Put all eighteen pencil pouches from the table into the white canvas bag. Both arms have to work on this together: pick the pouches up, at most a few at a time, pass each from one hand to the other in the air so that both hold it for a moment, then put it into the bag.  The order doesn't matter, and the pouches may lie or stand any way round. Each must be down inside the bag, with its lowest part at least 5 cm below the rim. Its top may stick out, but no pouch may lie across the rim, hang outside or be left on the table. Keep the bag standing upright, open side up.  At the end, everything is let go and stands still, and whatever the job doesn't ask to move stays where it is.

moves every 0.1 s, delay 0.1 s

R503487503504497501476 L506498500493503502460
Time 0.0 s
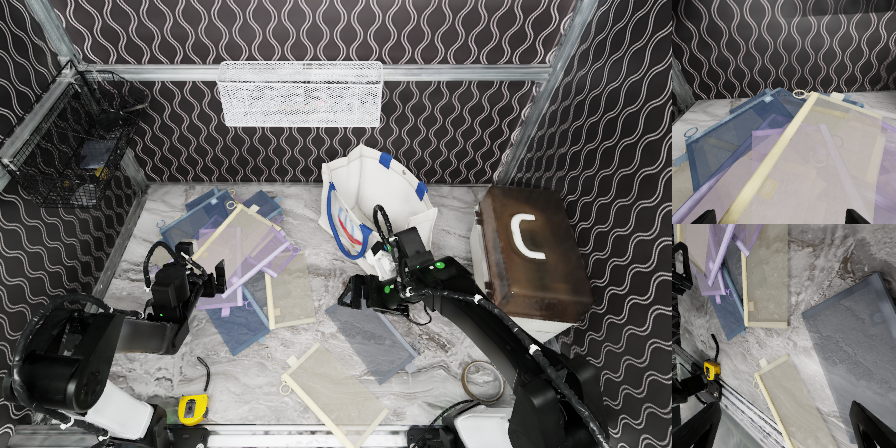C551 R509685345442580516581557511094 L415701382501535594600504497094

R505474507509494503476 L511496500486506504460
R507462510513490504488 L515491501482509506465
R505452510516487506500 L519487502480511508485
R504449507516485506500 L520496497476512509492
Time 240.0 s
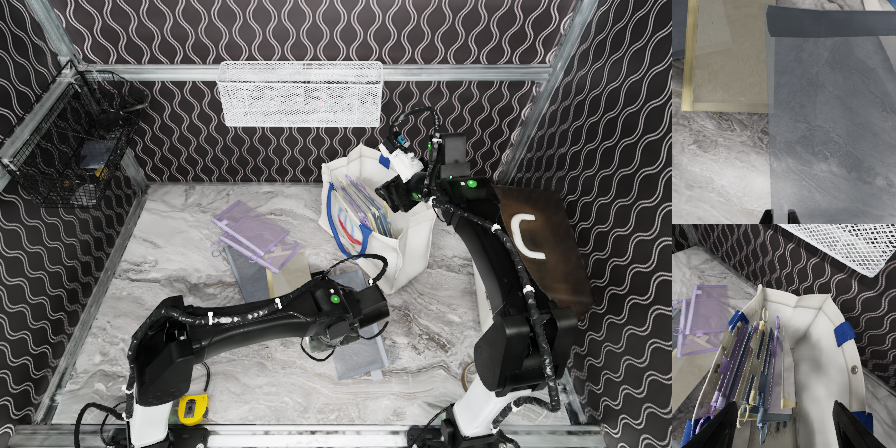C551 R527647398455559567578489562070 L494698334498595532598495521012

R490476449485491512500 L494453519528522496490
R490475449485491513500 L494452519528522495490
R491478448485492513500 L497451519528522495490
R490482447483491513500 L497450518529522495490
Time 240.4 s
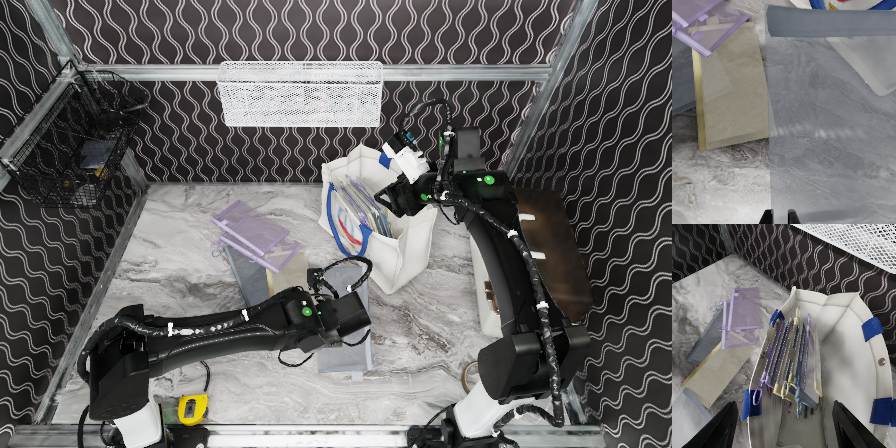C551 R525640386444560557573503569070 L488693336504588548600496498012

R490482447483491513500 L498449518529521495490
R489482446482490514500 L498448518529521494490
R489484445481489515500 L498447518529521494490
R488486443483490513500 L497447517529521494490
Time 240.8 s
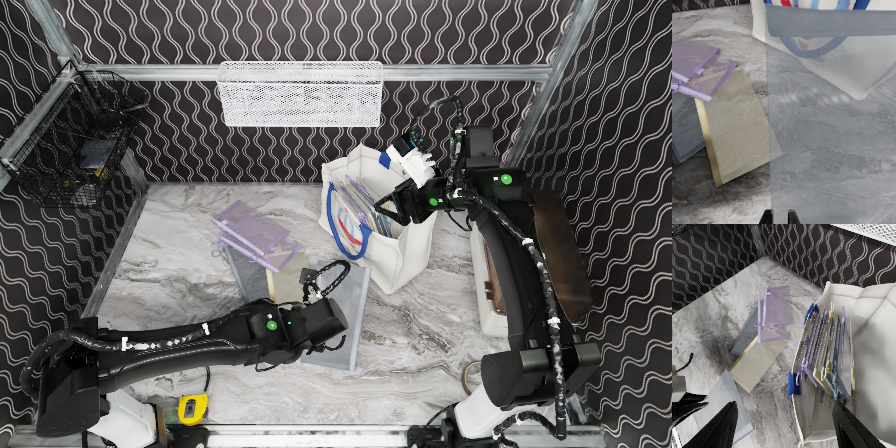C551 R522635374434560544566519573070 L484688337516577561597500475012

R487488442485492512500 L497445517529521494490
R487491442488493510500 L496445519529520493490
R487497442490495509500 L496444519529520493490
R486505448490495507500 L498444517528520492490
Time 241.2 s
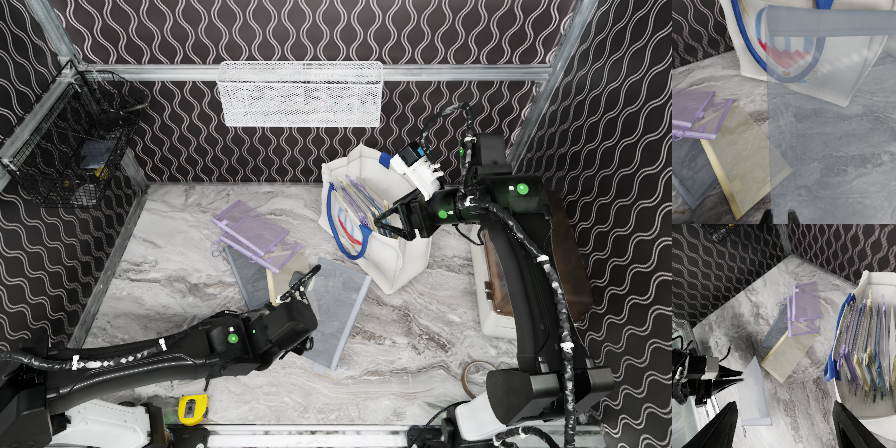C551 R520631361426557535559531575070 L478683339529565570589509455012

R486510457490496506500 L502446513525519492490
R488509468492497506500 L504448510522517491490
R492507480493498505500 L507453507518512491490
R493505483495499505500 L508459506514508491490
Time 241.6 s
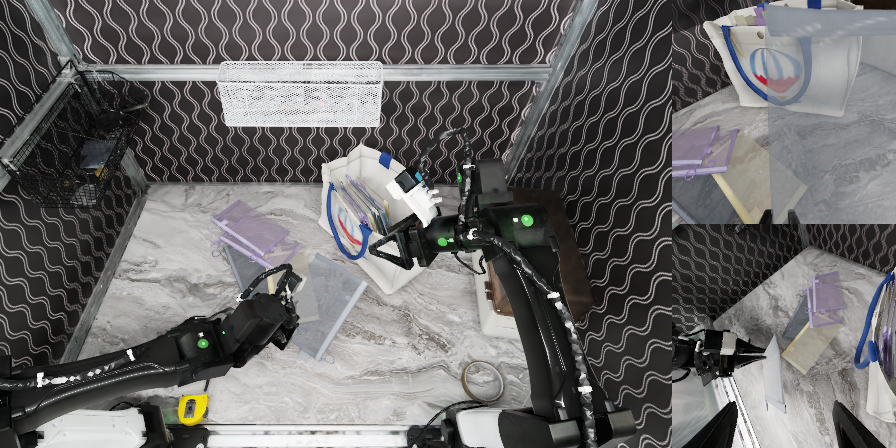C551 R517634348422556529555537575070 L475678342540554573580518443012

R493503485496499504500 L509462505510505490490
R492504482495498504500 L507465504509502490490
R493502484496498504500 L505466504508501489490
R494503485496498503500 L505466504507500489490
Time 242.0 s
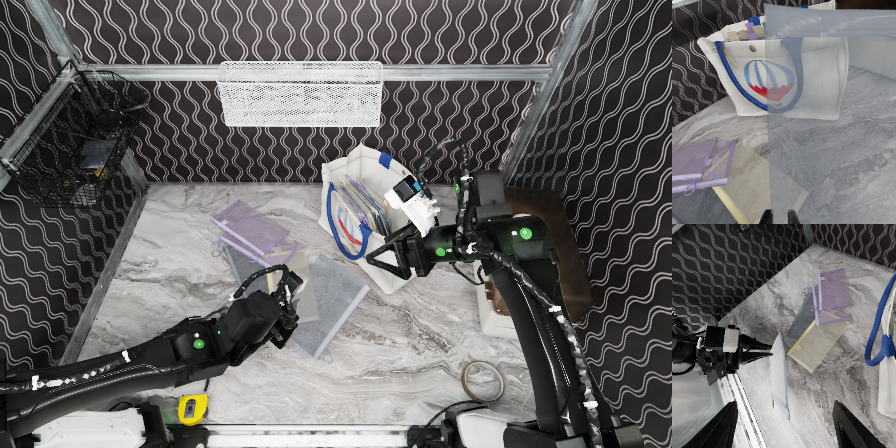C551 R516635345421555528554539575070 L476676343544552573576521439012

R494504486495498503500 L504469504507500490490
R494503485495498503500 L503477504505500492490
R495503486495499503500 L503485503503500495490
R496502488496499503500 L502492502501500497490
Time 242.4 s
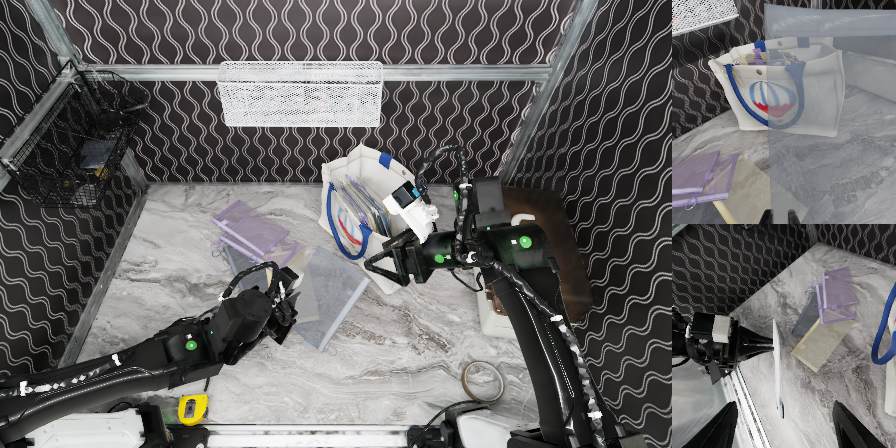C551 R515636343420554527553540575070 L477670343548544576578518440012

R497501491496499503500 L501496501
R497501493496499502500 L501496500
R497502494496498502500 L501497500
R497502494496498502500 L501497500
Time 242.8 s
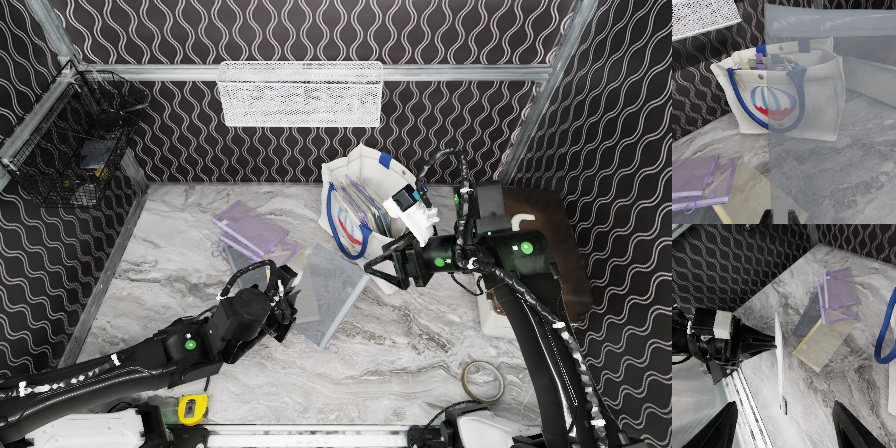C551 R515636342420553528553540575070 L477669344549543576578518440012

R497502494496498502500
R497502495496499502500
R498502495496499501500
R499502496
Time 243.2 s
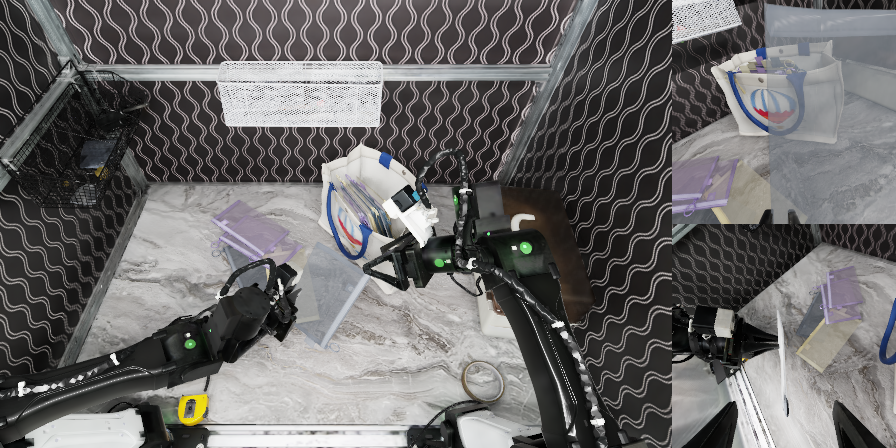C551 R514636341419553526551542575070 L478668344549542576578517440012

R500501497
hold
hold
hold
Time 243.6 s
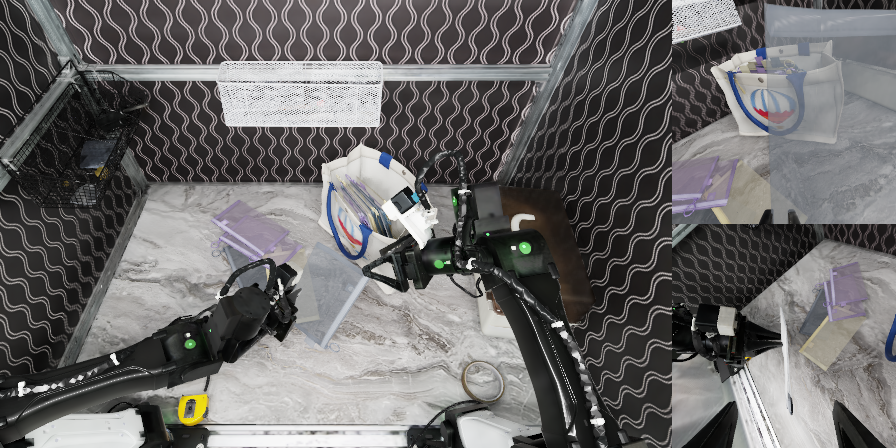C551 R514636340419553524551544574070 L478668344549542576578517440012

hold
hold
R488507505
R476514508
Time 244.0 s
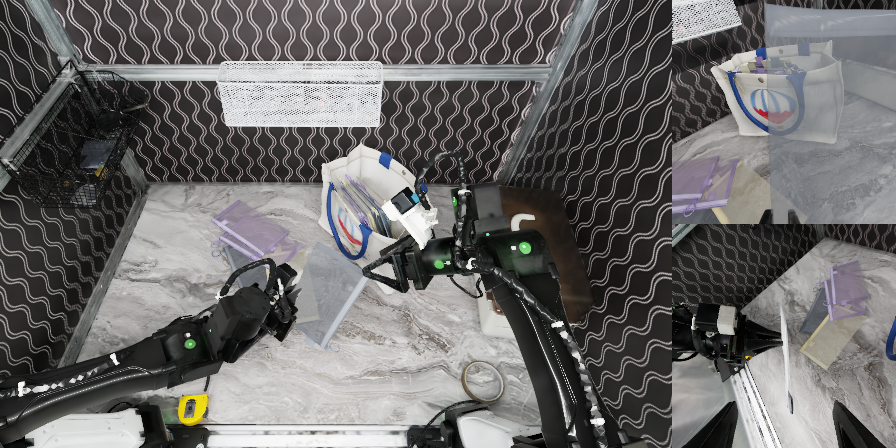C551 R514637340418553524550545574070 L478668344549543576578517440012

R468521513
R468521520503504499500
R468518526505506499500
R467518529506507500500
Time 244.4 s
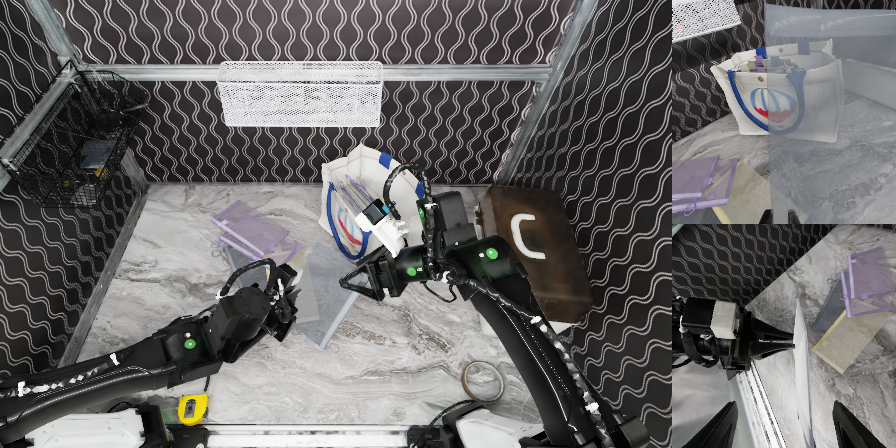C551 R503644339417554517546548575070 L477668344549543576578517440012

R479512526506507500460
R490505522506508500460
R499497519506507500460
R500496514506505500469
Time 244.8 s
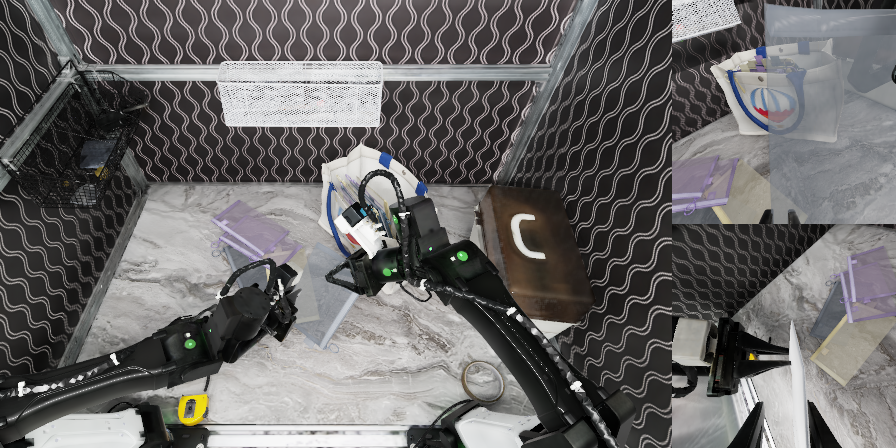C551 R496649342418554519548547574026 L477669344549543576578517440012

R501497511505504500479
R499496507504501501500
R498496506504501501500
R498496506504501501500
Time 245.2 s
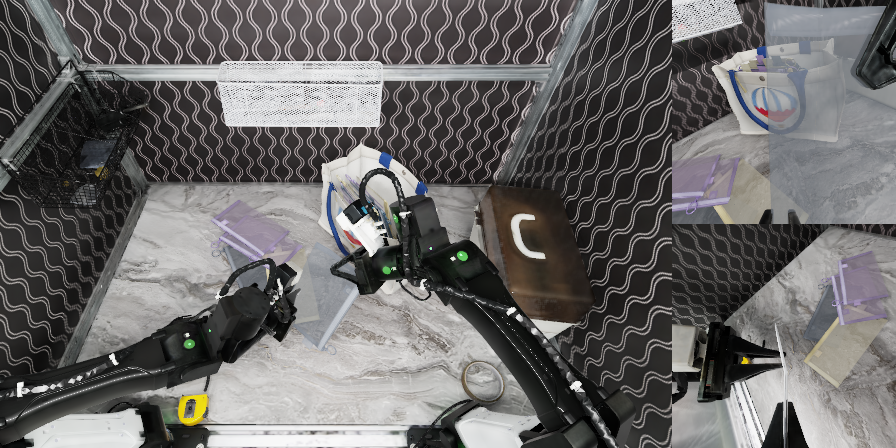C551 R497649344419555522551545573002 L477668344549543576578518440012

R498496505503501501499
R499496505503501501499
R499496504503501501499 L502501499
R499496504 L502501499
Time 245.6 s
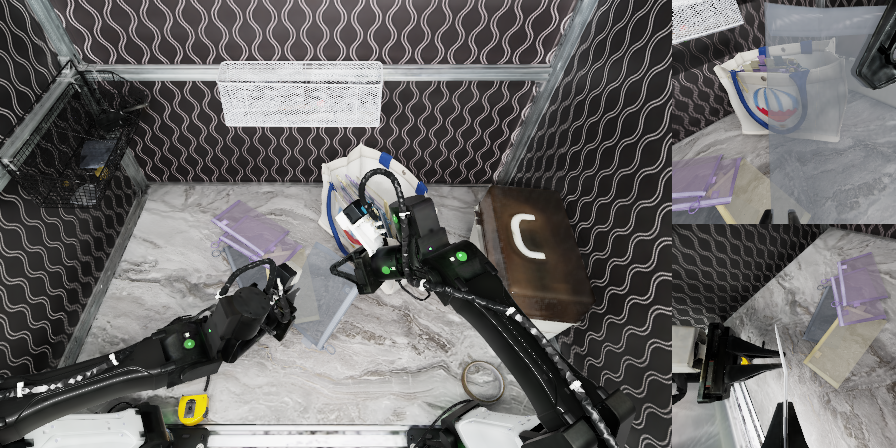C551 R496649344419555523551545573002 L477668344548543577578519441012

R500496504 L502501499
R500496503 L502500499
R500496503 L502501499
R500496503 L502501499500500499523
R500496503 L502501499500500499523
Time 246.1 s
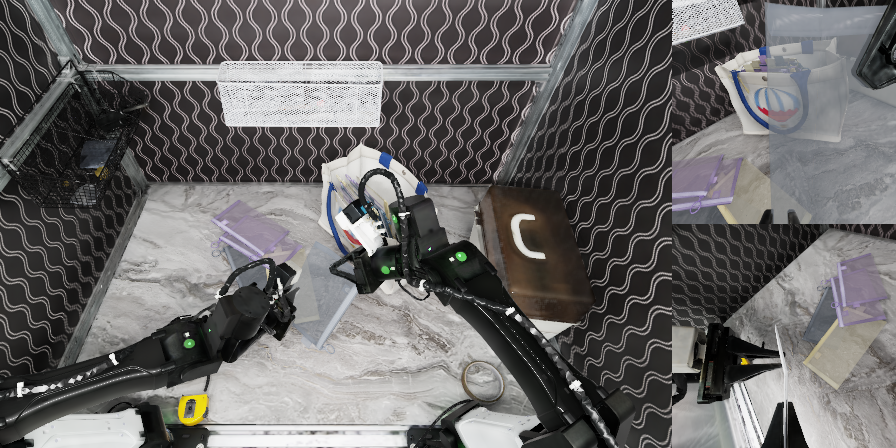C551 R496649345419554523551545573002 L476668344548543577579519441013

R500497502 L501501499500500500518
R502502497 L499504499
R502503497 L500504499
R502503497 L499504499
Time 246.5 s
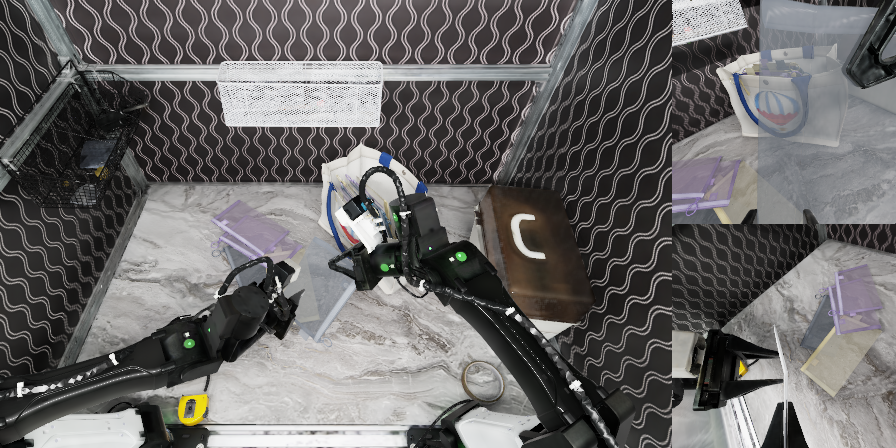C551 R496647346419552526551543574002 L477667345548541577579516442033

R505490501501501498499 L491499489
R507477505504503497499 L483493479
R509464509507505496499 L475497487497495502510
R509458513509506495499 L469505501493487501510
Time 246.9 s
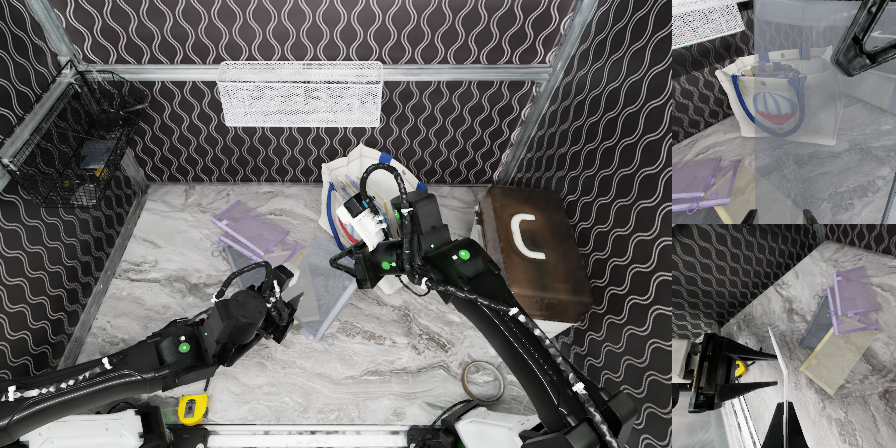C551 R496643347419551529552540575002 L476665341550541576578516440036

R511468511506506493499 L467519522490480502505
R513479509502506491499 L466524535489475502500
R514485509501507490499 L468520540490474501500
R515483509501507490499 L470516540491475499500
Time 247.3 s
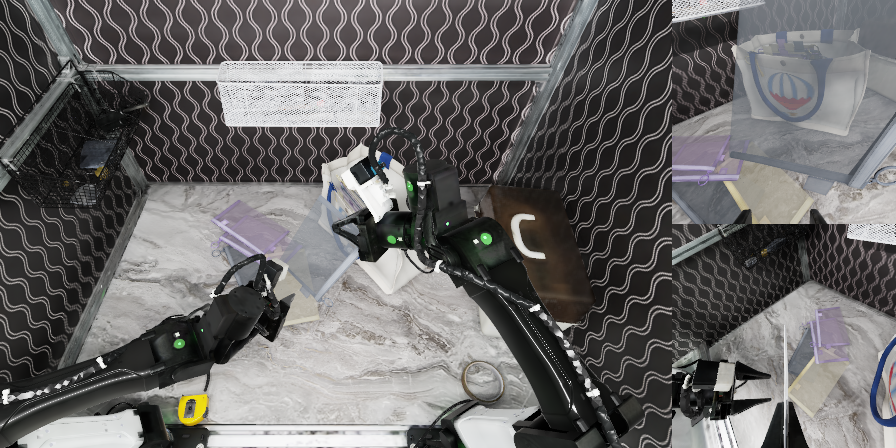C551 R498625352421546542557528577002 L470671345539549578586511450043

R516483511502507490499 L471513539492475498500
R517483513502507490499 L470513539492475498500
R519487517502508490499 L471514538492475498500
R520490519502508490499 L470515538492475499500
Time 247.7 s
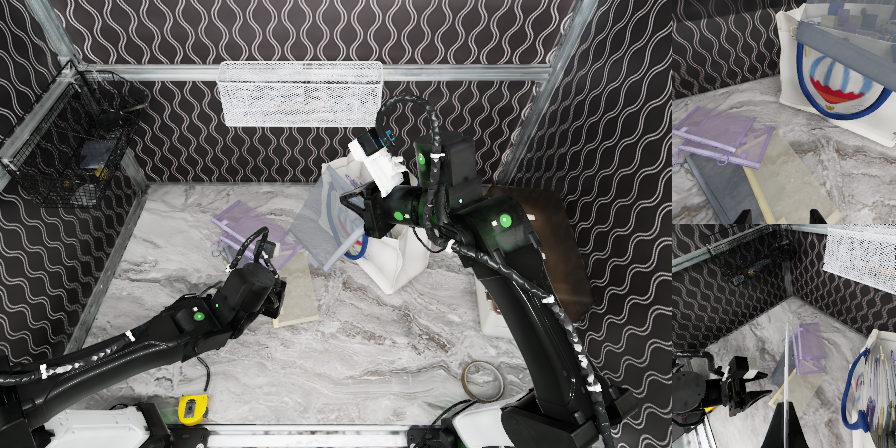C551 R501612356427543552564517575002 L464677357522557579595506469043

R522495522502508490499 L470516537492476499500
R523497524503507490499 L469516537492476500500
R524501527502507490499 L468516536491475500500
R523503529502506490499 L469517536490475500500
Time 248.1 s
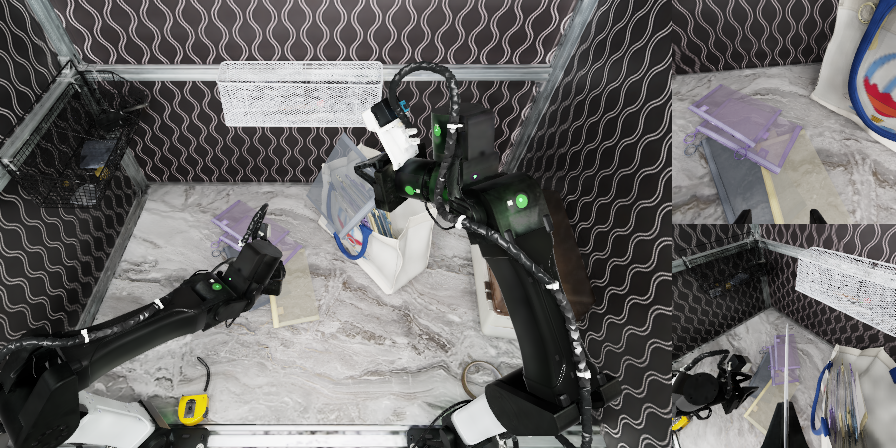C551 R507603365434540563571507570002 L459683369507565576600501490043

R523507531502505491499 L468517535490474500500
R524510532501505492499 L467519533489473500500
R524514533501504492499 L466520530489473501500
R522512533502503493499 L465521529488474502500
